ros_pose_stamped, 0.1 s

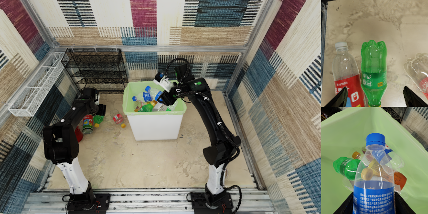R 415 -61 325, 38 61 -70, 84 -54 0, 55. L 489 350 109, 48 16 -86, 2 -99 -17, 77. Camera -107 -49 914, 61 -1 -79, -1 -100 0
right_pose: {position: {x: 0.4148, y: -0.0614, z: 0.3251}, orientation: {x: -0.807, y: -0.444, z: -0.341, w: 0.188}}
right_gripper: {position: 0.0549}
left_pose: {position: {x: 0.4887, y: 0.3499, z: 0.1093}, orientation: {x: -0.965, y: 0.013, z: -0.249, w: 0.084}}
left_gripper: {position: 0.0766}

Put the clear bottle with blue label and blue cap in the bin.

right_pose: {position: {x: 0.4201, y: -0.0613, z: 0.2930}, orientation: {x: -0.817, y: -0.452, z: -0.305, w: 0.189}}
right_gripper: {position: 0.0356}
left_pose: {position: {x: 0.4887, y: 0.3499, z: 0.1093}, orientation: {x: -0.965, y: 0.013, z: -0.249, w: 0.083}}
left_gripper: {position: 0.0759}
